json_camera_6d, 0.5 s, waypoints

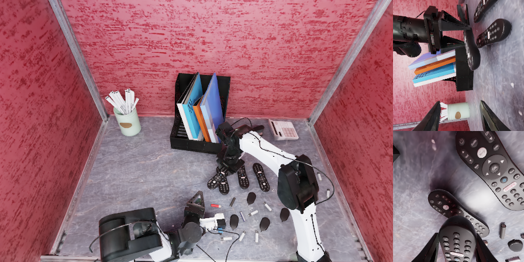R 127 169 949, -13 65 75, 73 58 -37, 45. L 11 255 830, 27 -64 72, -6 73 68, 53. Camera 910, 1 -65 -76
{"right": {"position": [0.127, 0.169, 0.949], "rotation": [0.672, -0.496, 0.550, 0.729, 0.576, -0.370], "gripper": 0.045}, "left": {"position": [0.011, 0.255, 0.830], "rotation": [0.960, 0.226, -0.165, -0.057, 0.734, 0.676], "gripper": 0.053}}

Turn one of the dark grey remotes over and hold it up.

{"right": {"position": [0.126, 0.196, 0.895], "rotation": [0.457, -0.563, 0.689, 0.859, 0.480, -0.178], "gripper": 0.000}, "left": {"position": [0.051, 0.293, 0.796], "rotation": [0.889, 0.357, -0.286, -0.071, 0.726, 0.684], "gripper": 0.054}}
